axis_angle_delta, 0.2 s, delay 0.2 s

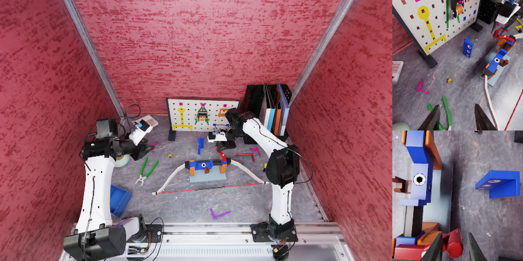R 377 -72 144, -6 49 -87, 99 15 2, 29. L 290 255 295, 55 -54 -64, -71 -70 -1, 44. Camera -111 64 879, 63 -2 -77, -1 -100 2

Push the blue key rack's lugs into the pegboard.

right position: -0.1 -0.2 0.4; rotation: 0.36 0.76 -0.53 0.5; gripper: 3.0
left position: 0.0 0.0 0.0; rotation: -0.20 0.95 -0.22 0.1; gripper: 4.4
